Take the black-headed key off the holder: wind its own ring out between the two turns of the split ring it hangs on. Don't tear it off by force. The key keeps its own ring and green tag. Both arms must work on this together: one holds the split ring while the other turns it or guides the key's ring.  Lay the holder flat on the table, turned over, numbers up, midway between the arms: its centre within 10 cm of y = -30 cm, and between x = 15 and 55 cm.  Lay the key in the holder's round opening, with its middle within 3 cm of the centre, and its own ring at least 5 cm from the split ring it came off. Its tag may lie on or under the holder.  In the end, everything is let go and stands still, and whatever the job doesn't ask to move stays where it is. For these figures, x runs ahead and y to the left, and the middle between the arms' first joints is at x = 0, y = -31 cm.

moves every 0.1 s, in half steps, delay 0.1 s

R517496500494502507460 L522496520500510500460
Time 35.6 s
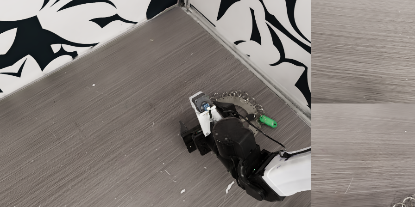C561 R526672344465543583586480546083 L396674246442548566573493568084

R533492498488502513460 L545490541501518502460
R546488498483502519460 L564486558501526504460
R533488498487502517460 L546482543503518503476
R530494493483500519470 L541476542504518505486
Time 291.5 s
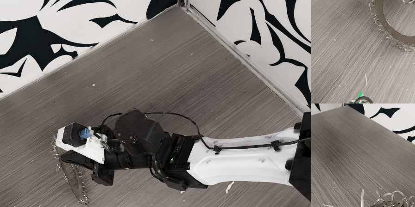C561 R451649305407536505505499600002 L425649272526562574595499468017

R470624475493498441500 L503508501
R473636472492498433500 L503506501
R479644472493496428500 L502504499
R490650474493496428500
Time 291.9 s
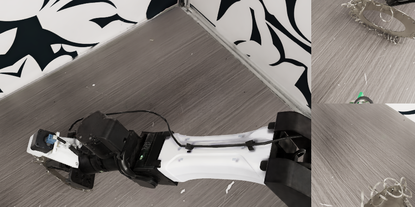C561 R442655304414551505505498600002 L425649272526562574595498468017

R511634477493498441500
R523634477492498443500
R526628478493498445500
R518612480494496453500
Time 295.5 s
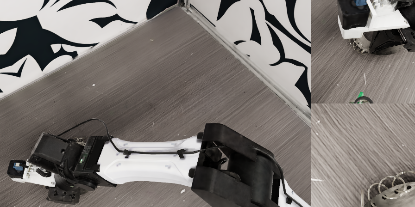C561 R440682301446584502503499600002 L425650272527562574595498468017

R508510497
R508510497
R508510497
R508510497
R508510497
R508510497
R508510497
R508510497
R508510497
R508510497
R508510499499500496514
R508510497499500496512
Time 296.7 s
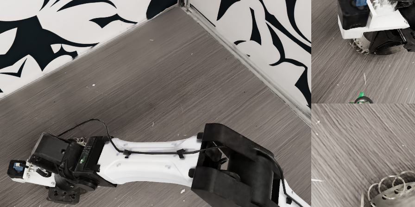C561 R441682300446584502503499600006 L425650272527562574595498468017

R506508498499500498507
hold
hold
hold
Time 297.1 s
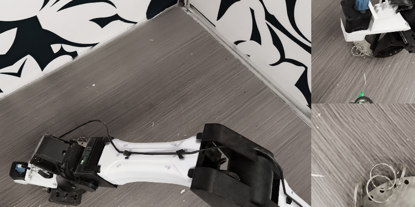C561 R441683300447585501503500600013 L425650272527562574595498468017

hold
hold
hold
hold
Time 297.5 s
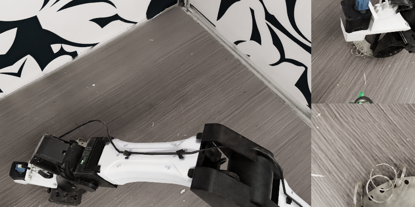C561 R441683300447585501503500600013 L425650272527562574595498468017

hold
hold
R507480502
R513460502
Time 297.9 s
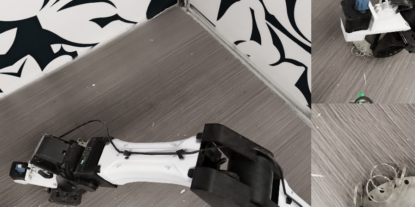C561 R441683300447585501503500600013 L425650272527562574595498468017

R527440505
R541420506
R555404516 L504502505
R552386526504500511500 L507504508
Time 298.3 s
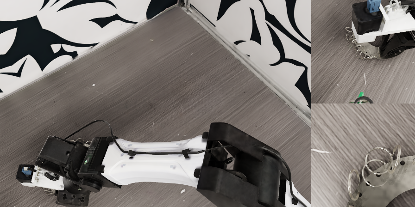C561 R453685297458591498502503600013 L425650272527562574595498468017

R526366537506500523500 L508506510
R521354546509500531500 L513510519
R517352545511500534500 L521514528
R528356541510498533500 L526520535
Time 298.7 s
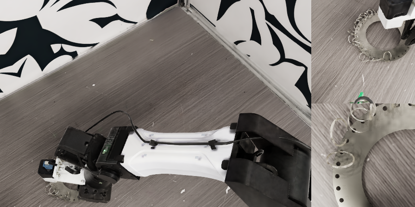C561 R463679300460592498504504600013 L427650274528562574594497467017

R528358543510498533500 L526526542
R531362544510498533500 L524530547497496503500
R532370541510498533500 L524530547498494505500
R536376540513504536517 L522530549499494504500
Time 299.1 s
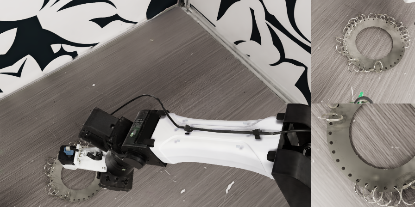C561 R475670304459591498505505600013 L434654279530562572594495465017

R540380541514512539517 L523528551502492506500
R533386539515516541509 L520526550502492506500
R527382545519520546500 L521528552500492506500
R525384551520524548500 L522526554502492506500
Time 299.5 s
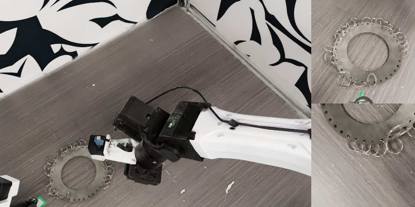C561 R489666306457590501511504599030 L440658285530563572593495465017

R520388550520526548500 L519522553502492506500
R523386551520528548500 L507510542505492507500
R522388554522528547500 L493496532507492508500
R522390554523526545500 L486488524507492508500
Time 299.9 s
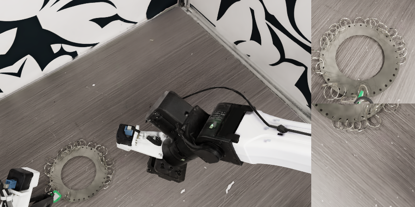C561 R500662309452587508523504597030 L444662289530564571594494465017

R501398549522520543500 L485490523507494508500
R495402544521516541500 L488492519505494507500
R494406543521516539500 L488492519505496507500
R496406542522516537500 L491492516504496505500
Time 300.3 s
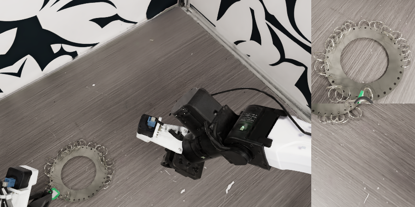C561 R508660311449585514532503595030 L443662290527564572594496467017

R492402541522514537500 L495492515
R487406539522510537500 L497490510
R487410539521510535500 L498492507
R486412537521510535500 L499496503
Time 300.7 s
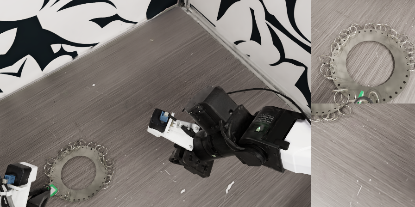C561 R511658312448583517536503593030 L442661291526563573595498468017

R483410536521508535500
R483410536521508535500
R481410535521508535500
R476414532521506533500
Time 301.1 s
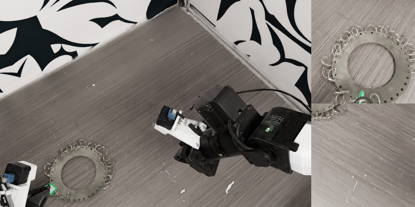C561 R513657313447582519538503592030 L442661292526563573595498468017

R471414532522504532500
R469416533522504530500
R469416533522504530500
R469416533522504530500
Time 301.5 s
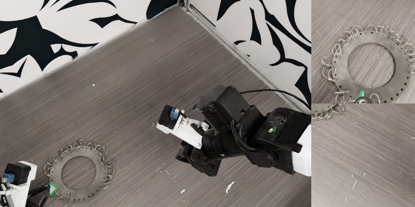C561 R513657313446582520539503592030 L442661292526563573595498468017

R471420530519504529500
R474436527517502524500
R476454522513500517500
R482470515508500510500
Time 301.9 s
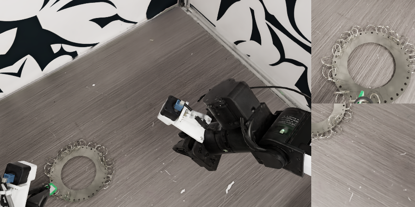C561 R510648316438574527540501592030 L442661292526563573595498468017

R490484508504500505500
R497494503
hold
R502504499
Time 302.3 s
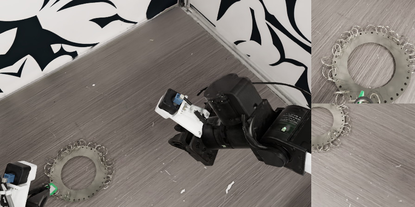C561 R509646317436572528540500592030 L442661292526563573595498468017

R502504499
hold
R502504499
R502504499
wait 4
L515506524
L529514551
L532514565
L531508574
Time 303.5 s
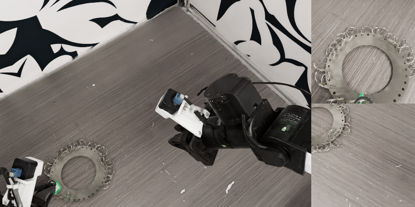C561 R509646317436572528540500592030 L447664297529564571594496466017

L524502578506494504500
L520496578508494505500
L523502579506494504500
L523508579506492504500
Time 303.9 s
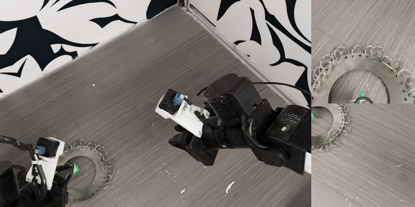C561 R509647317437572528540500592030 L453667307530564571594496465017

L512504562506492504500
L506510545506492504500
L499512532506492504500
L492518520506494504500
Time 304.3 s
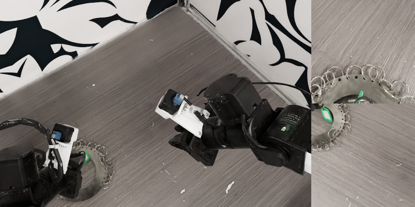C561 R509647317437572527540500592030 L456671314529565571594495466017

L489524504506494504500
L484532487506496504500
L482540475506496504500
L487536475503496503500
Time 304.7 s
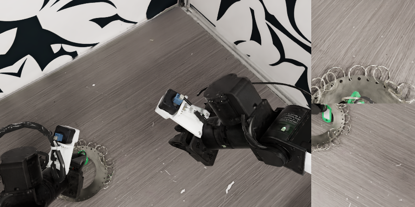C561 R509647317437572527540500592030 L456676313529564572594496466017

L484532478501496504500
L480526486504496505500
L479524489506496504500
L481522490506496504500
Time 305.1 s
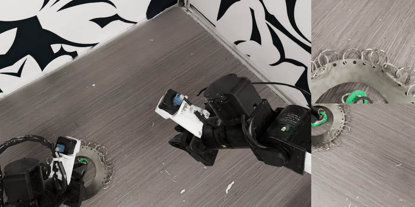C561 R509647317437572527540500592030 L455679311528564572594496467017

L484524491504498505500
L487522494
L487524494
L487520494
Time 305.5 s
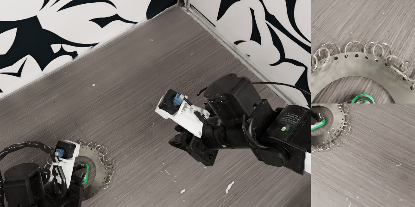C561 R509647317437572527540500592030 L455682310528563572594496467017

L486520492
L487518494
L489518493
L489520493
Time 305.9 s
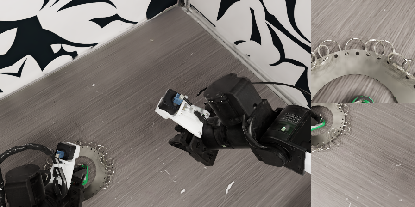C561 R509647317437572527540500592030 L455683310528563573594497467017

L488518491
L488516491
L488514491
L489512493
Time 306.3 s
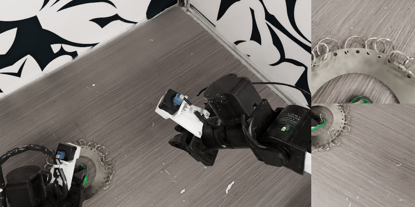C561 R509647317437572527540500592030 L455684310528563573594497467017

L489512493
L490512491
L491510493
L492506496
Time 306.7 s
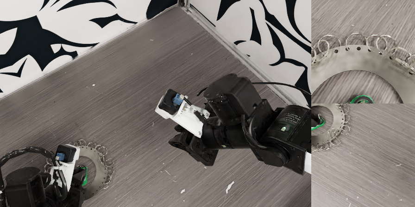C561 R509647317437572527540500592030 L454685309527563573594498467017

L495506498
L497506497
L497504497
L499504498
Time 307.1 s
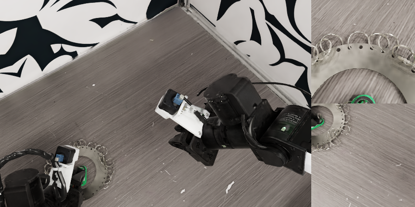C561 R509647317437572527540500592030 L454685309527562573594499467017

L499504498
L499504498
L499504498
L501504497
L501504497
L501504497
L501504497
L497500499497510499500
L494496500497522499500
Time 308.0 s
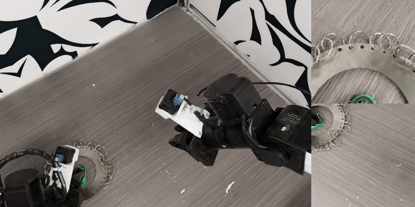C561 R509647317437572527540500592030 L453685310526562574594499467017

L490494502497532499500
L491492503497538499500
L499492503499542498500
L505492502499546496500
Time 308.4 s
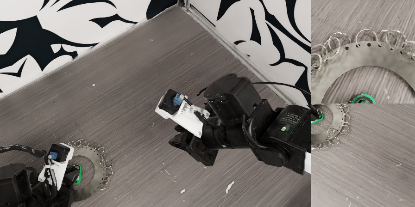C561 R509647317437572527540500592030 L449685311535564569589500455017

L507494502501550496500
L506494500501550496500
L507496495500550494500
L510498492498550494500
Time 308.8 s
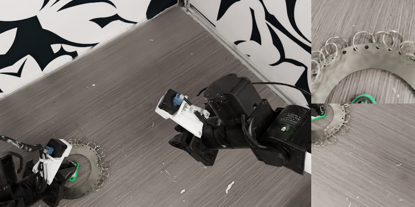C561 R509647317437572527540500592030 L447685314549564559577501436017

L513498489497538492500
L513502484497526492500
L516504479495516491500
L513506484497510492500
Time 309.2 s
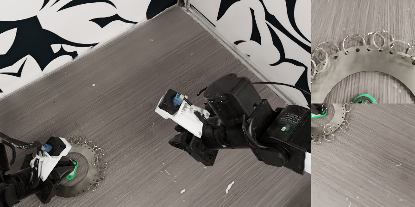C561 R509647317437572527540500592030 L448685313555563554569501428017

L511506490495506493500
L509506490495506493500
L509506490495504493500
L509506490495504493500
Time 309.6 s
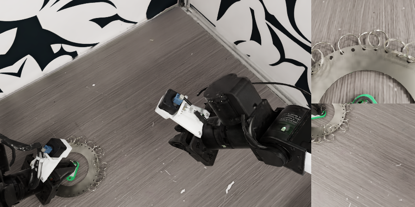C561 R509647317437572527540500592030 L448685313556563554568501427017

L509506490495504493500
L507506491495504493500
L506504493496502495500
L504504494
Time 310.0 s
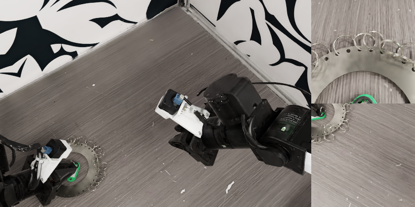C561 R509647317437572527540500592030 L449685312559562552567499426017

L503504497
L501504497
L501504497
L500504500
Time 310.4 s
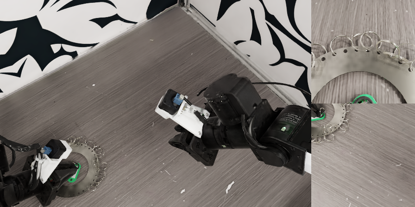C561 R509647317437572527540500592030 L449685312559562552567498426017

L500504500
L500504500
L500504500
L500504500
L499504498
hold
L500504500
L500494500
L499482498
L500472500
L501460502
L501450508497484503500
L501442515498468505500
L501432521499454509500
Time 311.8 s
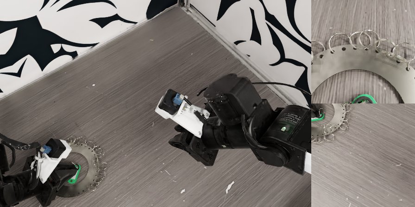C561 R509647317437572527540500592030 L449684311557564551571493429017

L501422527502446510500
L499414539506444511500
L496406546510442511500
L495404551516444509500
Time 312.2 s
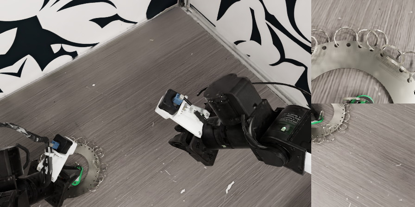C561 R509647317437572527540500592030 L452684311537574555588491453017

L496400553520448508500
L497398556522452507500
L498396558524454506500
L499394556523456504500
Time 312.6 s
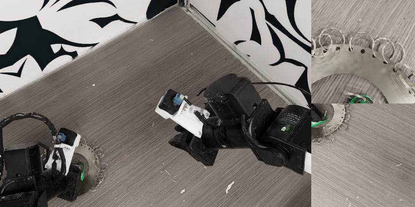C561 R509647317437572527540500592030 L453684313521579558596494473017

L499394556525460504500
L498392554527466503500
L498390554527468503500
L499388556527468503500
